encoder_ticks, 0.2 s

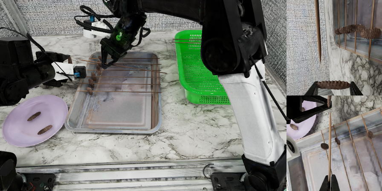R joints 40 128 118 -60 -31 -20, 329 92 140, -12 57 -81, 89 -30 -34, 2. L joints -10 72 23 25 5 89, 357 228 127, 88 -25 -40, -40 5 -91, 43. Camera -124 -39 500, 66 2 -75, 0 -100 -2
2508,3504,3394,1361,1691,1815,2,1940,2866,2308,2332,2102,3061,43

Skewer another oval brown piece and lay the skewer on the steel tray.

2512,3521,3392,1388,1675,1815,0,1933,2875,2294,2379,2106,3049,42
